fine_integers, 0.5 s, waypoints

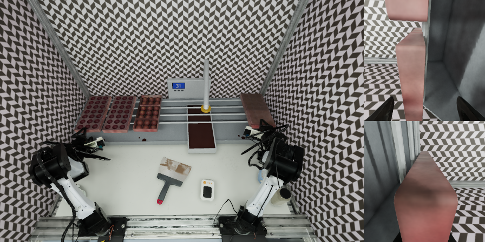R 469 -488 147, 100 -3 -5, 5 -2 100, 24. L 428 479 122, 100 5 -5, -5 -4 -100, 80. Camera -112 -53 879, 64 1 -77, -1 -100 -1
46853,-48836,14740,12719,12087,11733,2388,42754,47905,12210,-12907,11914,-11785,7960

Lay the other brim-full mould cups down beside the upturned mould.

46922,-48873,18377,12265,11742,11921,0,40342,47534,13422,-12330,11921,-11811,7963
